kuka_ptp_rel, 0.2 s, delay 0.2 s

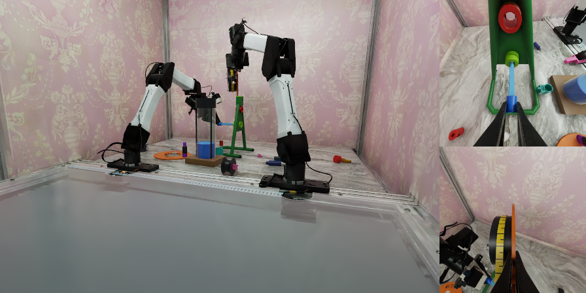R joints 43 110 126 -37 23 4, 442 19 413, 89 30 -33, 35 -94 8, 5. L joints -8 123 107 -69 55 86, 405 102 154, -7 -82 -57, -99 11 -2, 16. Camera -796 -343 273, 92 33 -19, 34 -94 0

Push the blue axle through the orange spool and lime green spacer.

R: GRIP(0.0)
L: PTP_REL {A1 3.11, A2 1.90, A3 2.78, A4 -5.42, A5 -0.13, A6 5.50}
L: GRIP(0.0)
